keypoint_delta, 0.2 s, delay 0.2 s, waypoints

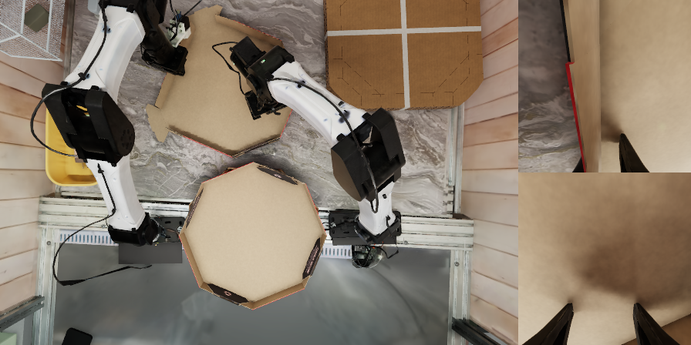R 21 724 198, 1 100 -1, 92 0 38, 59. L -234 724 303, 9 99 -9, 92 -11 -37, 21. Camera 739, 0 100 2, 100 0 0

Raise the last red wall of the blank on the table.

R499511500495500500504500502 L502487499476506521489498515
